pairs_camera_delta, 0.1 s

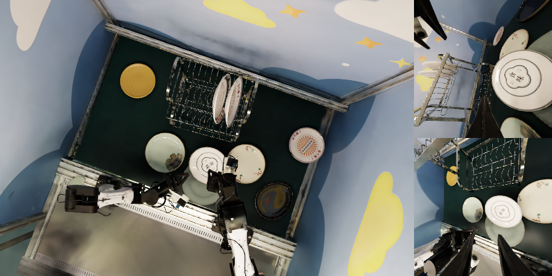R 31 141 1144, -30 -45 84, 86 26 45, 42. L -92 165 1272, 86 -48 15, 7 42 90, 0. Camera 1457, 0 -7 -100

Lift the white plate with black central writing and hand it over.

R: position x=+5 y=+8 z=+10 rotation rx=-3.5 ry=+1.6 rz=+0.3 grip=+1 | L: position x=+5 y=+1 z=-7 rotation rx=+0.0 ry=+1.3 rz=-0.1
